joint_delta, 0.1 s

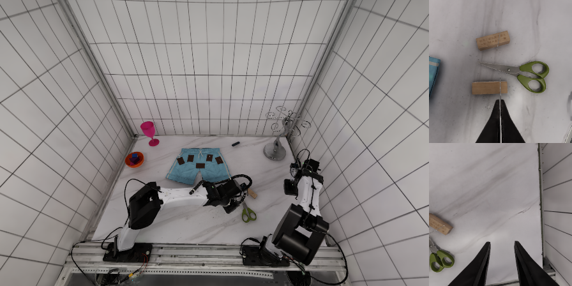R joints -32 80 60 -52 -4 -24, 261 -454 112, 29 -10 -95, -13 -99 6, 38. L joints -67 122 92 -30 -4 -7, 217 -171 56, 24 -43 -87, -86 -51 1, 0. Camera -124 -89 880, 67 2 -74, 2 -100 -1

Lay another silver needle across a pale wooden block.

R500500500500500500501 L499528500528492496499
